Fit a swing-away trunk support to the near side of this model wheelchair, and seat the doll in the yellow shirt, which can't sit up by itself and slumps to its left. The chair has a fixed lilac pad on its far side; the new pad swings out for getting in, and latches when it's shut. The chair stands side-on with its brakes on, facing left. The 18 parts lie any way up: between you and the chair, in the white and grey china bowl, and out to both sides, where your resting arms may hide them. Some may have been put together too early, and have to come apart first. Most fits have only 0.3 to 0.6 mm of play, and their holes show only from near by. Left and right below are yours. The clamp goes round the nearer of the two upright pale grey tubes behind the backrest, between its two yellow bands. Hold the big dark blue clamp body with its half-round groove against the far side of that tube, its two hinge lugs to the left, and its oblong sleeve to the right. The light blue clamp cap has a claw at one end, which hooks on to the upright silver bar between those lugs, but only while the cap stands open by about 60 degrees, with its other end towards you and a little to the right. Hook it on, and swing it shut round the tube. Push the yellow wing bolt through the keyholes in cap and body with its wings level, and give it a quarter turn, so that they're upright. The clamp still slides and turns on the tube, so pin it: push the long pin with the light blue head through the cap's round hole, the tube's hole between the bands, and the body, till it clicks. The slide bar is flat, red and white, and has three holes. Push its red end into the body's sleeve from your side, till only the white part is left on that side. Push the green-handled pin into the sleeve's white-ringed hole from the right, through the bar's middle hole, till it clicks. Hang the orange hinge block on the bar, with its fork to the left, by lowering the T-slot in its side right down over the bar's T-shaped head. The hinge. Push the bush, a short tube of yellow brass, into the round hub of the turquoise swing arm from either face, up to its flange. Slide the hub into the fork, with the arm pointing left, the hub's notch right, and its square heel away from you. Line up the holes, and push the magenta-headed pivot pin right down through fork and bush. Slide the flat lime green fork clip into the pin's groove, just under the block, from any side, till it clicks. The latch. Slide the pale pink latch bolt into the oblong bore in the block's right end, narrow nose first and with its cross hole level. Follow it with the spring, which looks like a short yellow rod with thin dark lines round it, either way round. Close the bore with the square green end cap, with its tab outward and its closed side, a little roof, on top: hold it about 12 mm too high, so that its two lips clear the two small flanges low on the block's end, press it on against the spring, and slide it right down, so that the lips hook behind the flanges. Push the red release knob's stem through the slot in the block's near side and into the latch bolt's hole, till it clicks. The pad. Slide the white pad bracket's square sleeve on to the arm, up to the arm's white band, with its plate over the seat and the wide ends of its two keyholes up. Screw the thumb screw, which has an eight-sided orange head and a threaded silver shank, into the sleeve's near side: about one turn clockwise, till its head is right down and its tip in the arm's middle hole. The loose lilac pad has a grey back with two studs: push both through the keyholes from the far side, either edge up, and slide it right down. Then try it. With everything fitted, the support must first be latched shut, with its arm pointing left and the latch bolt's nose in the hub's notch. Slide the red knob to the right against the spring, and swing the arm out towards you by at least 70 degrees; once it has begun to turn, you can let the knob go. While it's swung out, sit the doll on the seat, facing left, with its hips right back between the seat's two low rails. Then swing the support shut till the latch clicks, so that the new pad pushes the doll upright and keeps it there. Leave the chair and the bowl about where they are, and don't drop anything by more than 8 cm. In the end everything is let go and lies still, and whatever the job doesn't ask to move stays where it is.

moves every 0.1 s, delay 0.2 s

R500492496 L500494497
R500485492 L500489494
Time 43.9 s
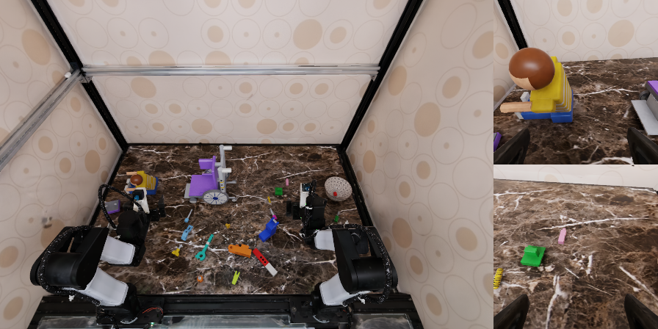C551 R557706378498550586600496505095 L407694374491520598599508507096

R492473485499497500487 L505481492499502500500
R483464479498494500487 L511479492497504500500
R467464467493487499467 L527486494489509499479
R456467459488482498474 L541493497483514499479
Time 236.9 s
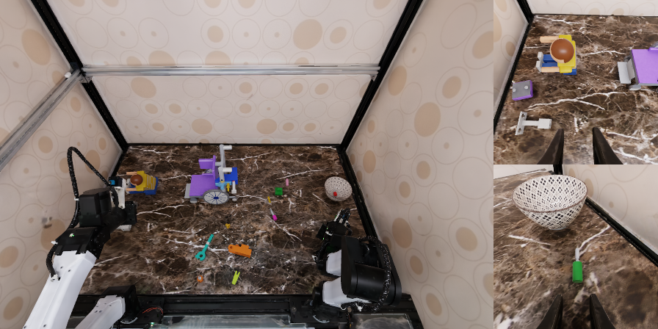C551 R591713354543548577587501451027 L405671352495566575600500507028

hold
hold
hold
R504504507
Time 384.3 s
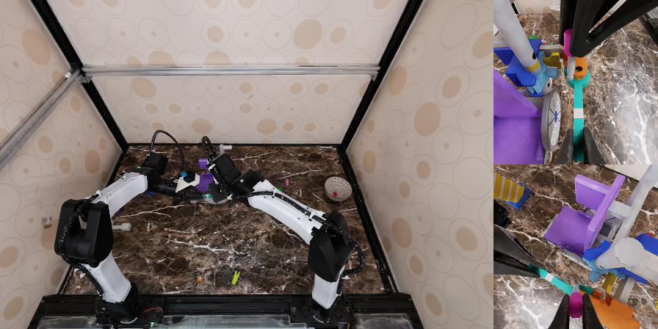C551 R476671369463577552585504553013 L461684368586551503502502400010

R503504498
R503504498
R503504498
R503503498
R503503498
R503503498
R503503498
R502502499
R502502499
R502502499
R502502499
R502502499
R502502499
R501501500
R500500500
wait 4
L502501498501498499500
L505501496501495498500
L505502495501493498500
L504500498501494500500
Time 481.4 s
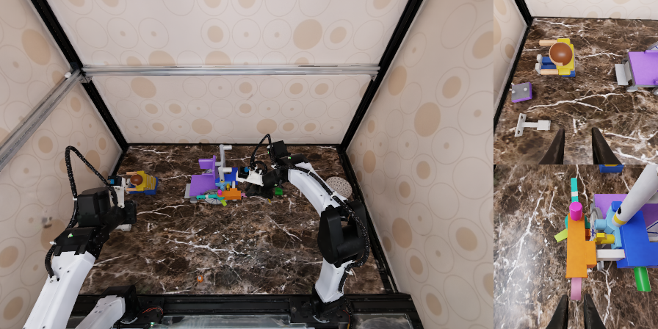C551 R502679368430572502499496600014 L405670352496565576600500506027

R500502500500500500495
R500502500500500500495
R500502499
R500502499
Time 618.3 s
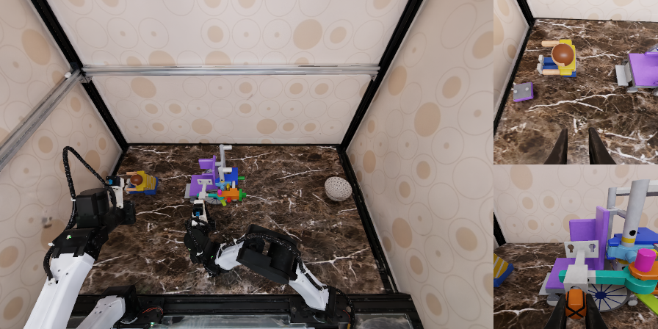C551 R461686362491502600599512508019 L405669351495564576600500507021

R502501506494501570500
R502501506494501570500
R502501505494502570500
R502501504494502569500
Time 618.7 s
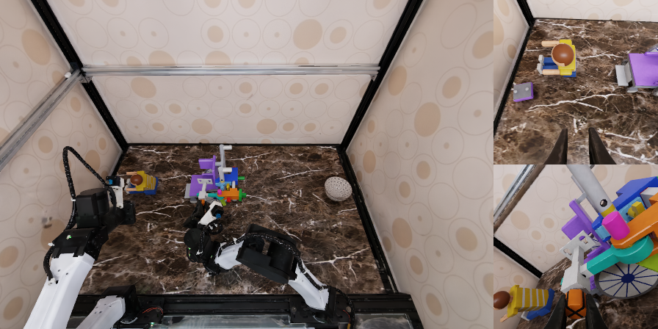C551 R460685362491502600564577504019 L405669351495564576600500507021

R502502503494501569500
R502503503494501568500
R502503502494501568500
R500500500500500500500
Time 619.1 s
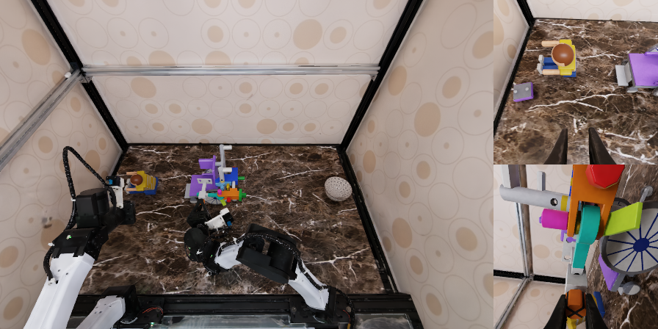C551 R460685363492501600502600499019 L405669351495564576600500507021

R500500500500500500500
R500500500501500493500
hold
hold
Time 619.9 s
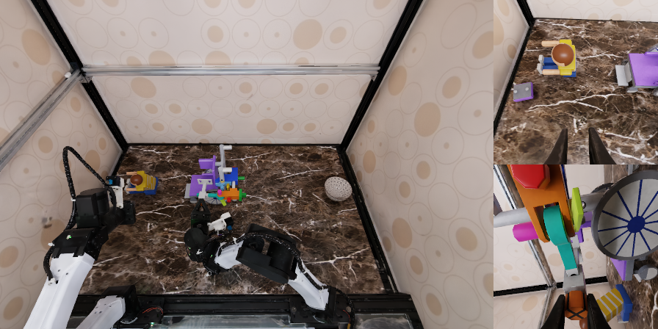C551 R460685363492501600484599498027 L405669351495564576600500507021

hold
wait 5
R500501499501500491500
R499501498502501483500
R499501497503501471500
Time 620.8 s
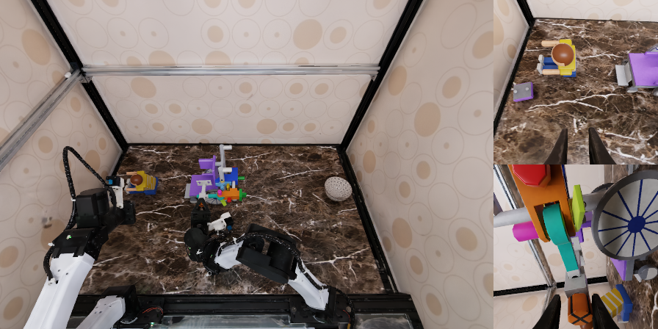C551 R460685363492501600485599498032 L405669351495565576600500507021

R499501497504502463500
R500500497505502454500
R500499496505503448500
R500499495506503444500
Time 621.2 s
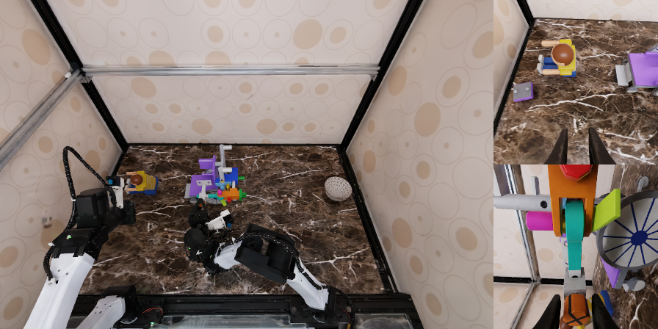C551 R460686363492501600512599500032 L405669351495565576600500507021

R500498494506503442500
R500498494506502441500
R499498493506502441500
R499499494506502440500
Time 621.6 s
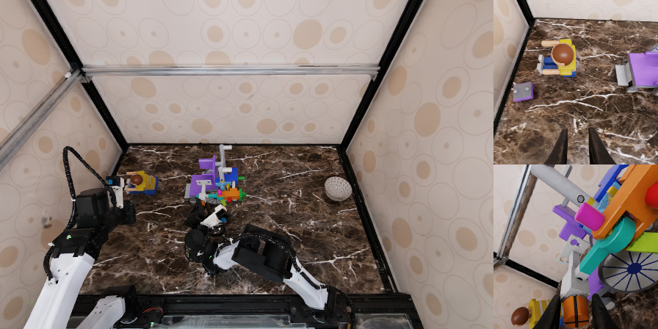C551 R460686363495498600567574505032 L405669351495565576600500507021

R499499494505502440500
R499498494505502440500
R499496494505502441500
R499497494505501441500
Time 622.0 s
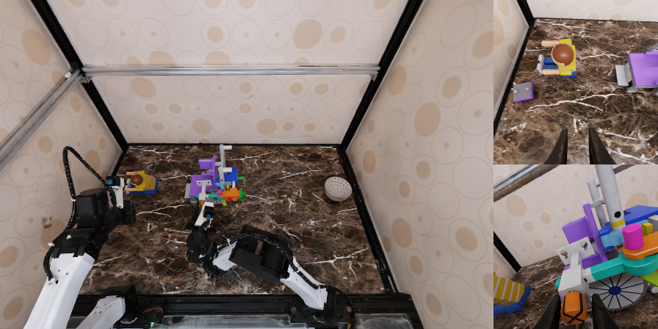C551 R461687363495497600595531506032 L405669351495565576600500507021

R499499494505501441500
R500500494505501441500
R500501495505501440500
R500502495504501442500
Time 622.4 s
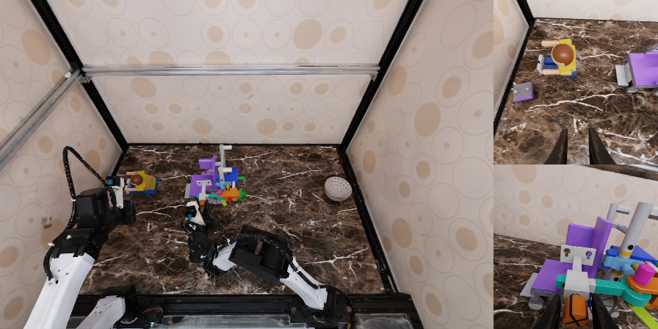C551 R461686363495495600596474503032 L405669351495565576600500507021

R500502495504501443500
R500502496503500449500
R500502496503500453500
R500501496502500460500
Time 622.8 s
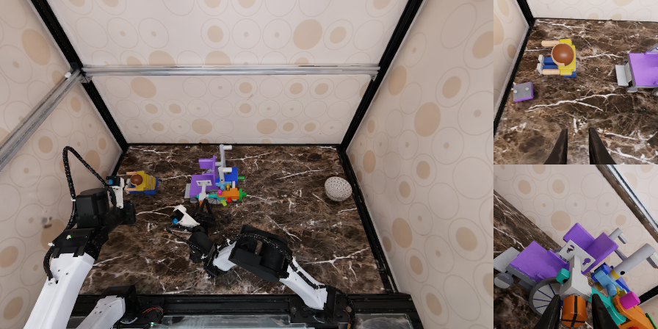C551 R461686363495495600562421499032 L405669351495565576600500507021

R500501497502500466500
R500500497501499473500
R500500497501499479500
R500500497501499486500
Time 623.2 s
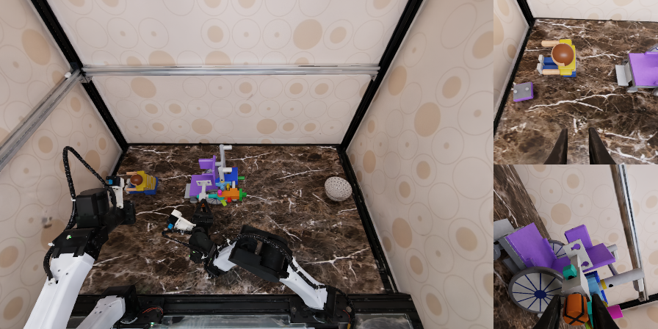C551 R461686362495495600533406497032 L405669351495565576600500507021

R500499497500498493500
R500498497500498497500
R500498497
R501498497
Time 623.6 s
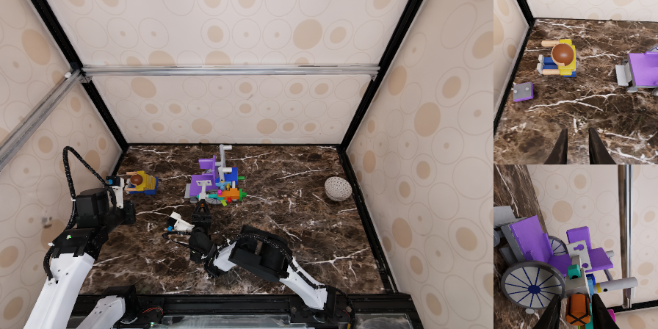C551 R461687362494496600518402497032 L405669351495565576600500507021

R501497497
R501496497
R500494498
R500493498
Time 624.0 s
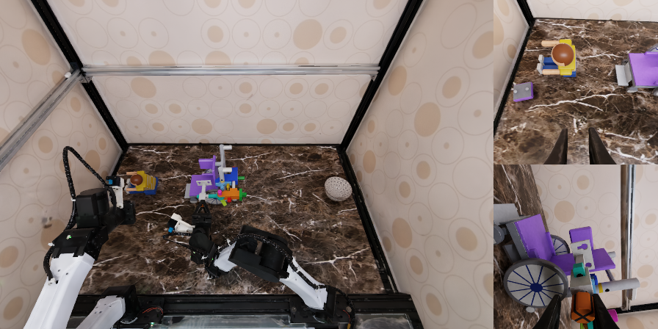C551 R461688362493497600516401498032 L405669351495565576600500507021

R500493499
R500494499
R499496499
R499498499
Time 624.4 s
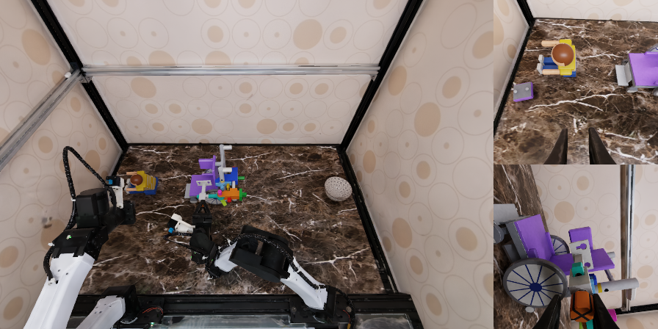C551 R461687362493496600516401498032 L405669351495565576600500507021

hold
hold
R499499498501502495500
R498498497502503490500
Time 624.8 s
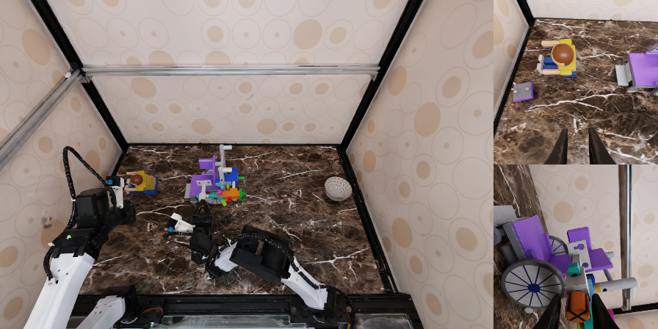C551 R461686362493496600518402498032 L405669351495565576600500507021

R498498497502505485500
R498498498503506483500
R499499500502506486500
R501503502501505490500
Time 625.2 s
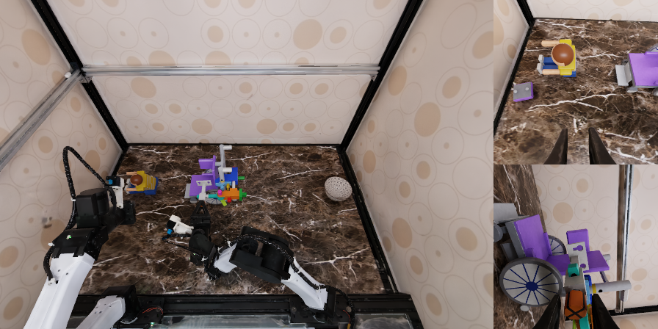C551 R460685361493495600510401496032 L405669351495565576600500507021

R501508502500504493500
R501508502500503496500
R500508502500503497500
R500508502500502497500
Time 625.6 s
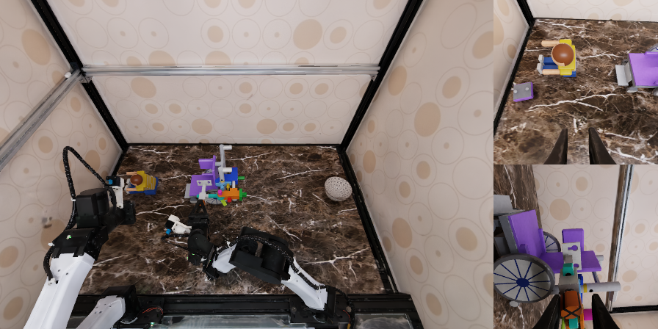C551 R460683360495494600502400494032 L405669351495565576600500507021

R500508502500502498500
R500507501
R500504501
R500502501
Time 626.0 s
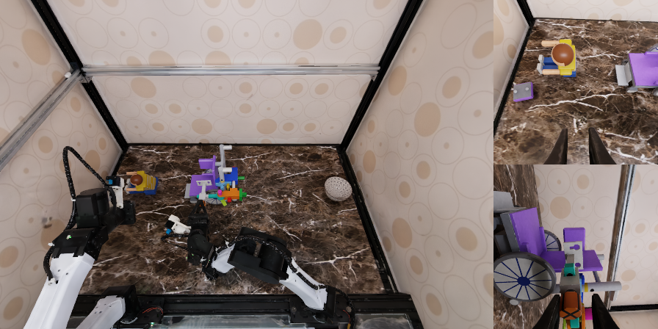C551 R461685361497494600500400494032 L405669351495565576600500507021

hold
R500501501500500500495
R500501501500500500495
R500501501500500500490
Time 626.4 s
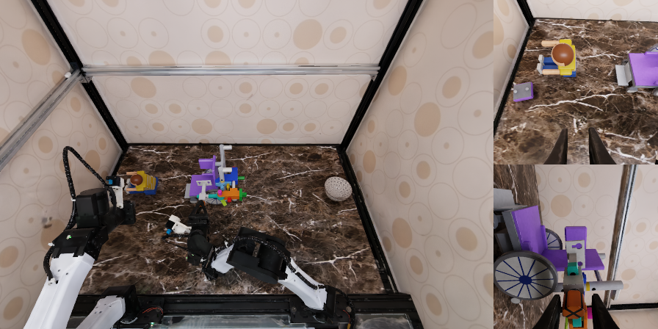C551 R461685361497494600500400494031 L405669351495565576600500507021

R500501501500500500490
R500500500500500500490
R500500500500500500490
R500500500500500500490
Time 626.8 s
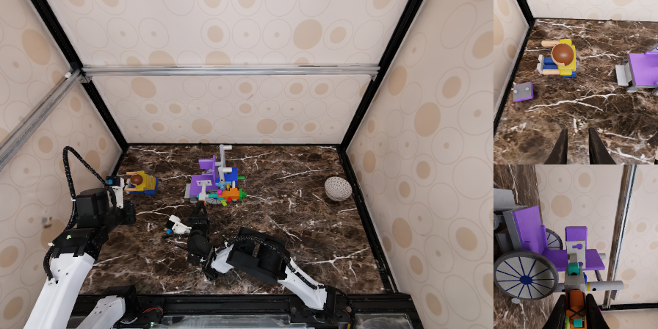C551 R461686361497494600500400494020 L405669351495565576600500507021

R500500500500500500495
R500499500500500500495
R500500500500500500495
R500500500500500500505
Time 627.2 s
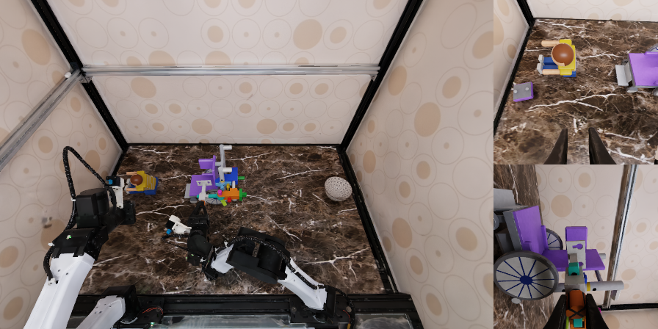C551 R461686361497494600500400494019 L405669351495565576600500507021

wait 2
R500500500499498519500
R500499502499497539500
R500500503498496556500
R499499504498495564500
R499499505498495569500
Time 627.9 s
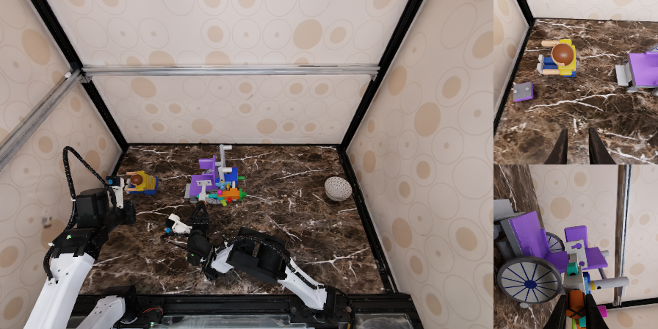C551 R461686361497494600525403495019 L405669351495565576600500507021

R499499506498495571500
R498500506498494572500
R498501506498494572500
R497502507497493572500
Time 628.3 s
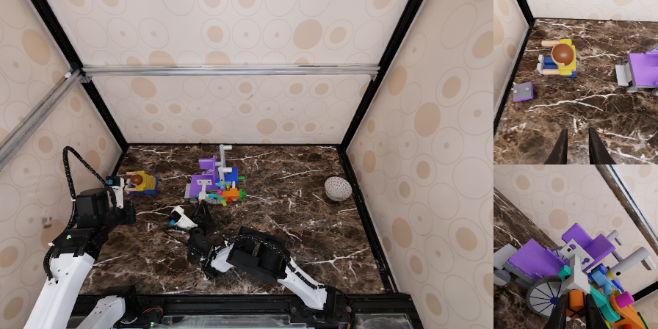C551 R461685362498494600579439498019 L405669351495565576600500507021

R497502508497493572500
R497502508498493572500
R497501508498493571500
R497501507498493571500
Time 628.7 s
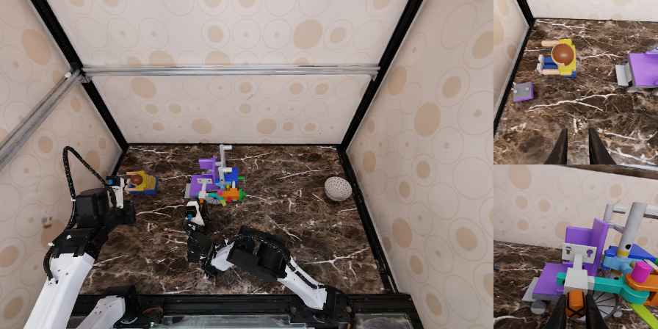C551 R461685363498494600600495502019 L405669351495565576600500507021

R497502506498493571500
R497502506498493571500
R497503505498493571500
R497503505498493571500
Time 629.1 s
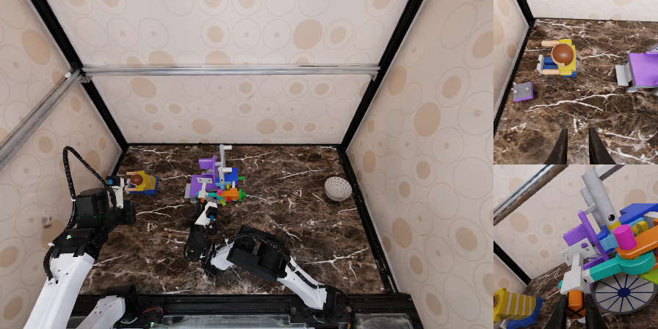C551 R460684363498493600575566506019 L405669351495565576600500507021

R500500500500500500500
R500500500500500500500
R500500500500500494500
hold
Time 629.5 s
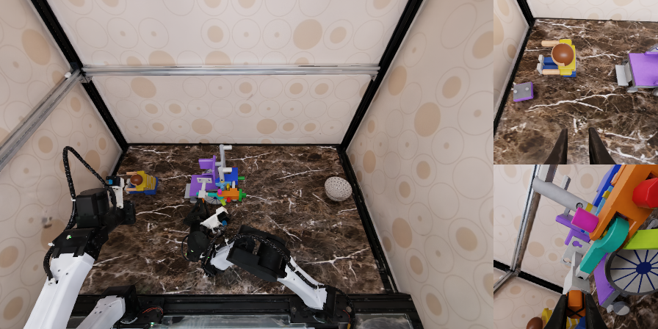C551 R460684363499493600550587507019 L405669351495565576600500507021

hold
R500499501500500500514
R500500501500500500512
R500500501500500500507
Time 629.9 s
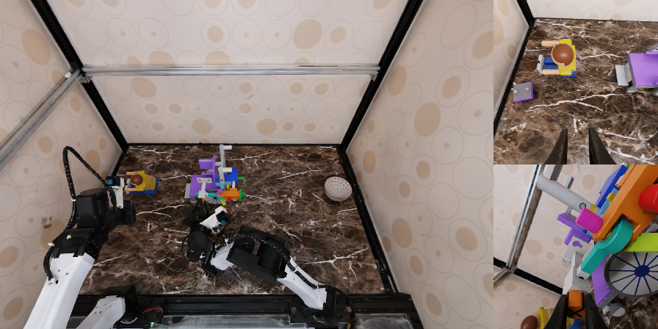C551 R460684363499493600549587507021 L405669351495565576600500507021

hold
hold
hold
hold
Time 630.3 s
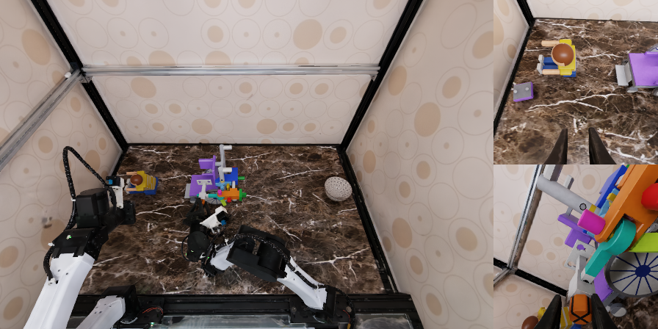C551 R460684363499493600548587507030 L405669351495565576600500507021

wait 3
R500501487 L490509504500499500512
R500502473 L480517508499497500512
R512487476499499493500 L464529515499495500528
R523472481497497486500 L455535521499495500522
R541457495495496481500 L446539526501495501528
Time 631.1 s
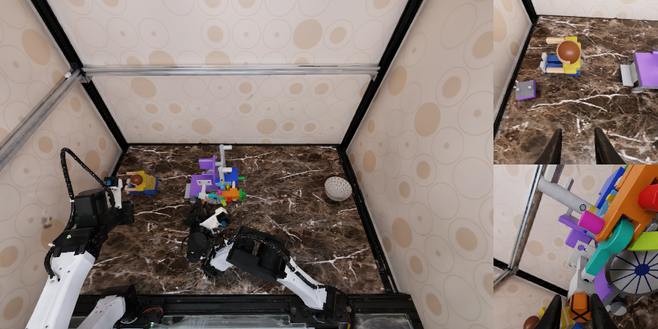C551 R460684361499493600548587507030 L401672352493566575599500510037

R551444506494495481500 L442538529503496501518
R562460509490494478500 L442538528505497502510
R566484507487493473500 L442533526507498503500
R570510504482492468500 L449530523508499504500
